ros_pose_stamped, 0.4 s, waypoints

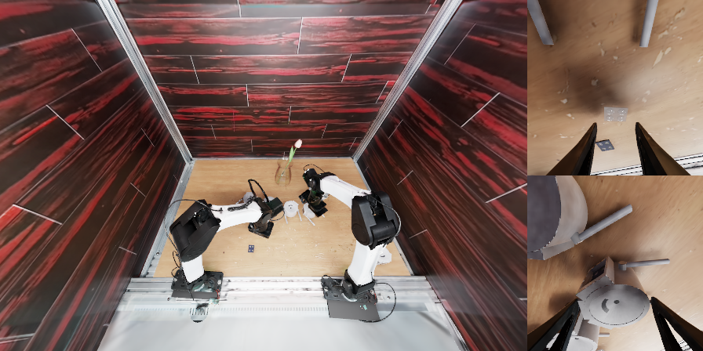R 335 -191 45, -1 -2 -100, -81 -59 3, 93. L 205 56 29, -1 0 -100, -31 -95 0, 51. Camera -58 26 795, 63 4 -78, 5 -100 -1
right_pose: {position: {x: 0.3351, y: -0.1911, z: 0.0454}, orientation: {x: 0.892, y: -0.452, z: -0.001, w: 0.014}}
right_gripper: {position: 0.0934}
left_pose: {position: {x: 0.2052, y: 0.0563, z: 0.0292}, orientation: {x: 0.987, y: -0.159, z: -0.003, w: 0.000}}
left_gripper: {position: 0.0506}

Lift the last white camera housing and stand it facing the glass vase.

right_pose: {position: {x: 0.2974, y: -0.2448, z: 0.1093}, orientation: {x: 0.865, y: -0.501, z: 0.001, w: 0.008}}
right_gripper: {position: 0.0938}
left_pose: {position: {x: 0.2048, y: 0.0561, z: 0.0295}, orientation: {x: 0.988, y: -0.155, z: 0.001, w: -0.001}}
left_gripper: {position: 0.0514}
